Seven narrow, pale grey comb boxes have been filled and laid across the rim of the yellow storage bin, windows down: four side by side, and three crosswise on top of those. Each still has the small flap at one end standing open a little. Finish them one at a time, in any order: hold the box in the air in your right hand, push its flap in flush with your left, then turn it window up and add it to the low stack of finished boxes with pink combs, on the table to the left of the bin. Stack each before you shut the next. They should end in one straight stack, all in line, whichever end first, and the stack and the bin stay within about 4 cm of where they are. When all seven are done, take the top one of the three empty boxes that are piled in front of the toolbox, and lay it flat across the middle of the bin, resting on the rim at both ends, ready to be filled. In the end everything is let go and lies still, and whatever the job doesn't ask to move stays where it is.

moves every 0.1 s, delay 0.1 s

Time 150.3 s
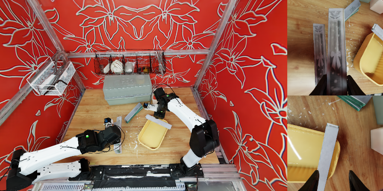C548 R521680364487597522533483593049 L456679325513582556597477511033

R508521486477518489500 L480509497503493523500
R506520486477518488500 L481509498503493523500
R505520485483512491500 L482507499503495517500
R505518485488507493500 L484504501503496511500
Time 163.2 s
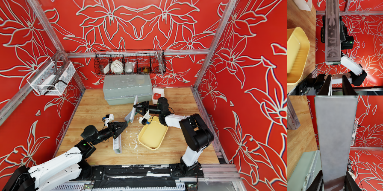C548 R480659365401501514499400501033 L473656334589500546500400500016

L507500504
L508498504
L505495504
L505493504503499498500
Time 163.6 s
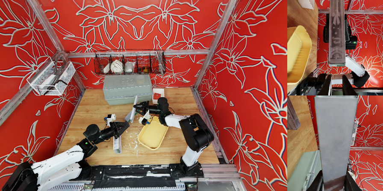C548 R480659365401501514499400502033 L476658335589503545502400503016

L506493503503499498500
L508493503503499498500
L506493503503499498500
L505493504503498498500
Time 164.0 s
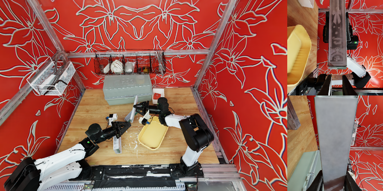C548 R480659365401501514499400502033 L478658335590503544503400503016

L505493506503498498500
L505493505503498498500
L504494507503498498500
L502493508503498498500
